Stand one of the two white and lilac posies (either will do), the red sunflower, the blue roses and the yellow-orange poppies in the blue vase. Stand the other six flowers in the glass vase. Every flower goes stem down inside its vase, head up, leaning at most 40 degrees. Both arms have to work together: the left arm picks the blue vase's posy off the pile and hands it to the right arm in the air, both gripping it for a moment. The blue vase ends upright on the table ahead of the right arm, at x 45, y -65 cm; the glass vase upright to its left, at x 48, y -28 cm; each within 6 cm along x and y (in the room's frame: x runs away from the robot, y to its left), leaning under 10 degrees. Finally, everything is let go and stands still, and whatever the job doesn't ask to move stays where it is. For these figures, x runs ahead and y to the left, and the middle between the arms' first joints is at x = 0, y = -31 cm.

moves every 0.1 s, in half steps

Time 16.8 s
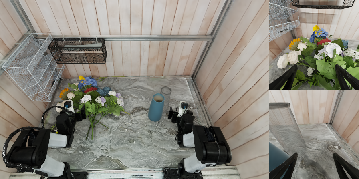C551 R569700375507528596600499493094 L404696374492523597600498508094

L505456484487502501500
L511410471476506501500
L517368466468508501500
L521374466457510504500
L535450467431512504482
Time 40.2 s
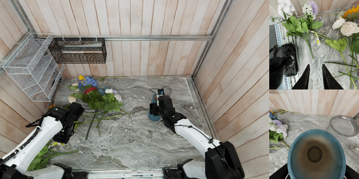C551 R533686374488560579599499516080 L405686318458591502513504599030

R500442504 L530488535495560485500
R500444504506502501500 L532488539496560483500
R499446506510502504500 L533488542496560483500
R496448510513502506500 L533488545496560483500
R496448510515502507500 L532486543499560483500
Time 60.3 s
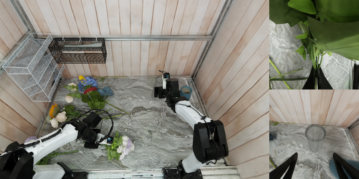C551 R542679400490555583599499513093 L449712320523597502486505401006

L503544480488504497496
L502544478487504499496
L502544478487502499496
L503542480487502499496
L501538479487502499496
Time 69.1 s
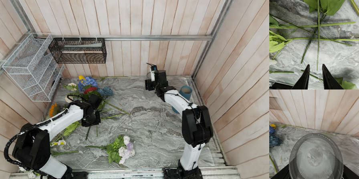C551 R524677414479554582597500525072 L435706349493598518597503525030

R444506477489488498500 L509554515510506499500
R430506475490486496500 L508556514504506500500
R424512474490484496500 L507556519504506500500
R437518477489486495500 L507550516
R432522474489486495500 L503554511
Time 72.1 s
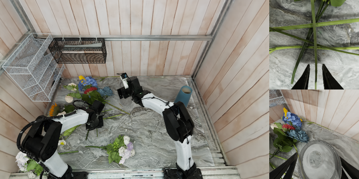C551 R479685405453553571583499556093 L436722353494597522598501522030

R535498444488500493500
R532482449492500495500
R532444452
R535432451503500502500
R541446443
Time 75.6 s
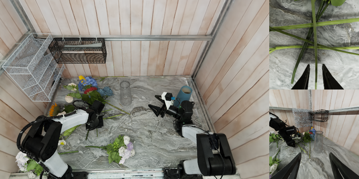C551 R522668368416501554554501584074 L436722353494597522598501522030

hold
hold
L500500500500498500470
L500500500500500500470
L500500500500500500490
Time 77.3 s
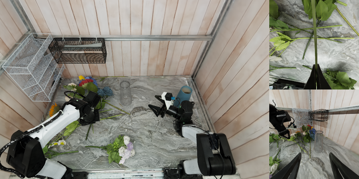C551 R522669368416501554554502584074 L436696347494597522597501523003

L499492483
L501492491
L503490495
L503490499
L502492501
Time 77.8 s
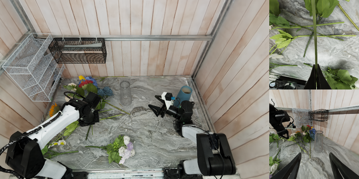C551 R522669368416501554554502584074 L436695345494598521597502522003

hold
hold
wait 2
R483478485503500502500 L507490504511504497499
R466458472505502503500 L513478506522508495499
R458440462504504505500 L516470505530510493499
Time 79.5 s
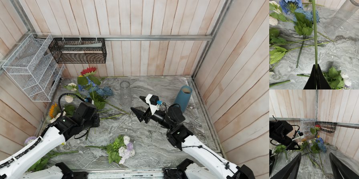C551 R498642346416492554555500584074 L445681346512578562599484501003

R469428471504518509500 L537468528540516492499
R471424470506518509500 L538468526540516492499
R491440485505518508500 L542460531547516489499
R507458500506516506500 L549456531552518488499
R516476508504514505500 L555452532558520487499
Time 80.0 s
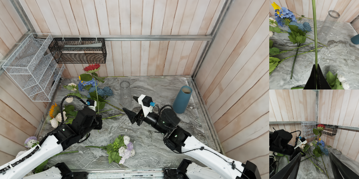C551 R491635341419491558558501581074 L451678347522562575597482487003

R516478505504510505500 L559444534562522484499
R512474500506506506500 L562440536563522483499
R511472497506504506500 L564436538564522481499
R509472496506502506500 L568432535568522479499
R507476497506502506500 L569432534568522479499
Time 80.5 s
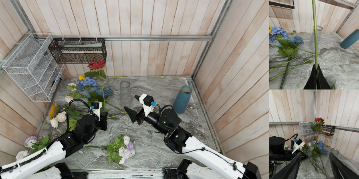C551 R492633342421490561561500579074 L460675351536536586593482469003

R502484497 L571436530568524479499
R500494500 L570430527569524477499
R498496499 L569428522569526477499
R498496499 L564428514564526476499
R498496499 L555428506560524476499
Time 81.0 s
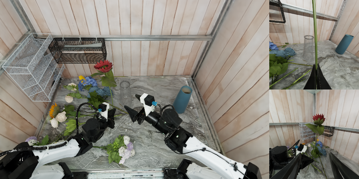C551 R493632342422489561562500579074 L470675357545513588589487457003

L537430497548520480499
L528436494544516483499
L524444492540516485499
L526462493535516489499
R498504499 L526472493531516491499
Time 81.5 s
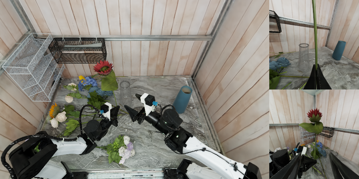C551 R493631342422487561562500579074 L476670359551494586585490449003

R498506499 L524468492532516490499
R498506499 L524466492532516490499
R499506502 L521466489530514490499
R499506502 L514460490525510490499
R500506500 L508456491522508490499
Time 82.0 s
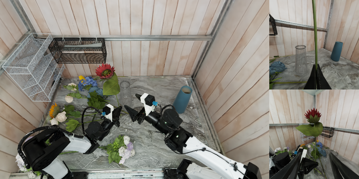C551 R493631342422487561562500579074 L479671359555486583583493444003

R498504499 L508460491519508493499
R498504499 L508466491518508494499
R500504500 L508470491515508495499
R500504500 L506472494515506495499
R500504500 L504480498509504496499
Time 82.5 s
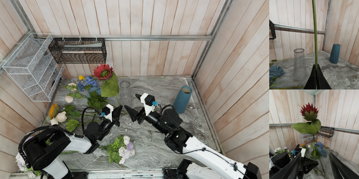C551 R493631342422487561562500579074 L480668358557481580581494441003

R498504499 L501486498507502497499
L497492501
hold
L496502502
L499504502
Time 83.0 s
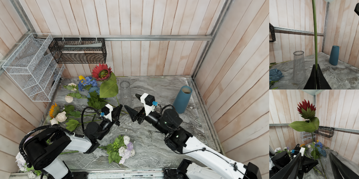C551 R493631342422487561562500579074 L480666358557477579580495440003

L500506500
L500506500
L500506500
L500504500
L500504500
L500504500
L500504500
R474498515499500497468 L500504500
R447494528498500499468 L500504500
R426482539502500501484 L500504500
R446460530506502506500 L500504500
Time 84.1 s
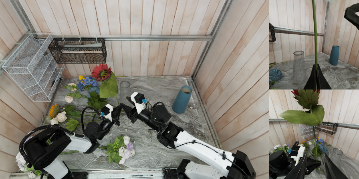C551 R485638346420496560560501580042 L480666358557477579580495440003

R459438528511504512500 L500504500
R463428529514504516500 L499504502
R458434530512504515500
R461448528509504513500
R470452521508502510500
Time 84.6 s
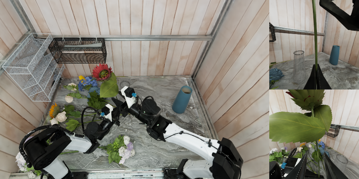C551 R474635352420494560560500580042 L480666358557478579580495441003

R478450520508502510500
R485450517510502511500
R486454515508502510500
R487458513508502510500
R487458513508502510500
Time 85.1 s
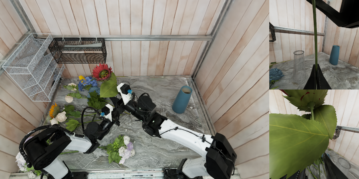C551 R471634355420494560560500580042 L480666358557478579580495441003

R488458511508502510500
R490456513508502510500
R495456508508502510500
R500458504508502510500
R501460503506502509460
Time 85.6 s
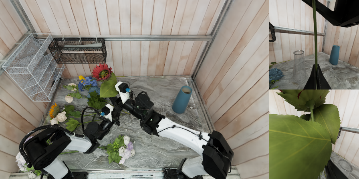C551 R469633356421493560560499580030 L480666358557478579580495441003

R501460503506502509460
R501460503506502509482
R496462495501498513500
R497462493500496514500
R497462493500496514500
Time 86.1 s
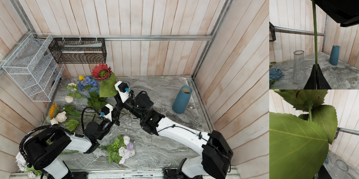C551 R469633358422494562563496578005 L480666358557478579580494441003

R498462492500496514497
R500464493500498514497
R501466491500498514497 L504504498
R501468491501498513497 L504504498
R500470493501498513497 L503506499
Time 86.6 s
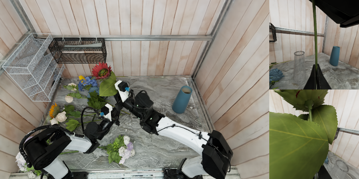C551 R469633358422493563563497578005 L480665358556477579581494441003

R501472491501498513497 L502508501
R499474490503496511497 L503508499
R499476490504496509497 L503510499
R497478489504496509497 L503510499
R497480489503496507497 L503512502
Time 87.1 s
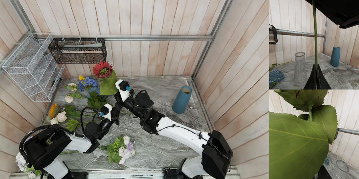C551 R469631359423492563564499577005 L479664358555475579581496442003

R497482489503496507497 L504514500493502503499
R496484491504496505497 L504516500493502503499
R496484491504496505497 L504516500493502503499
R496486491504496505497 L506518501492502502499
R496486491502496504497 L506518501492502502499
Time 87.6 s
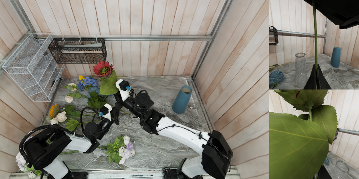C551 R469631359423491563564499577005 L479664358555474579582496442003

R496488491 L507520500492502502499
R496488491 L507520500492502502499
R498490492 L507522500491504504499
R498492492 L509522501489504503499
R498492492 L509524501489504503499
R498492492 L509524501489504503499
R498492492 L509524501489504503499
R498492492 L509524501489504503499
R498494492 L509524501489504503499
R498494492 L509524501489504503499
R498494492 L509524501489504503499
R497494493 L509524501489504503499
R498494492 L509524501489504503499
R498494492 L509526501489504503499
R497494493 L509526501489504503499
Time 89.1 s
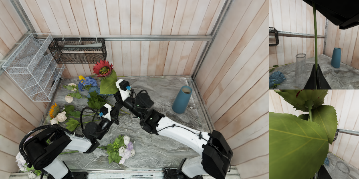C551 R469630358423490563564499577005 L479663358555473579582497443003

R497494493 L509526501488504504499
R497494493 L509526501488504504499
R497494493 L509526501488504504529
R499496494 L509526501488504504529
R501506498504500493500 L509522501489504503518
R511548521497508482500 L507510497494504499500
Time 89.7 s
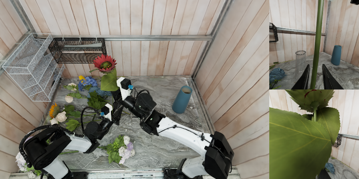C551 R468621354421479558559504581003 L479666359555478581582496443030

R505564527496508476500 L505500496
R504566528496510476499 L504494493
R503564525496510476499 L487500471
R500562523495510478499 L469504448502502501500
R501558522495510478499 L457500437
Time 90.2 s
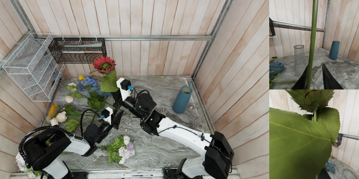C551 R468622354421480557558503581002 L479672356558485580580495441030

R501550522496508481499 L447468441501498503500
R499540516495506485499 L447456448495494508500
R500528512496506491499 L459462467495494508500
R501512506 L464492475485492517500
L469534485475490529500
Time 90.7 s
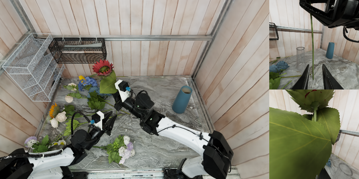C551 R468629356421489560561499579002 L472665343561489578579495438030

R500494500 L467532482474490531500
R498494499 L469514490483490520500
R499494497 L473512497486490519500
R499492497 L478506501487490518500
R499494497 L476488497492490514500
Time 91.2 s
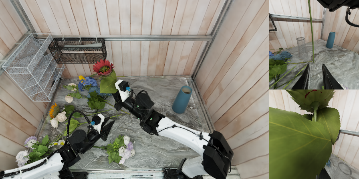C551 R468629356422489561562499579002 L468671338562509578579499438030

R498494499 L476474497496490510500
R500494500 L476474497497490508500
R500494500 L476478497497490508500
R500494500 L477476500499490506500
R499494497 L481470504501488503500
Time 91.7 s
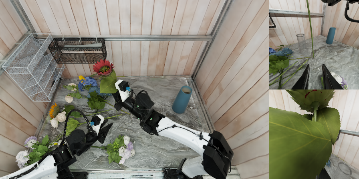C551 R468629356422489561562499579002 L466671335561518577578500438030

R500494500 L483468508506488499500
R500494500 L486466510508490495500
R500494500 L484462514509490494500
R499494497 L487460513510490492500
R498496499 L487456513510490492500
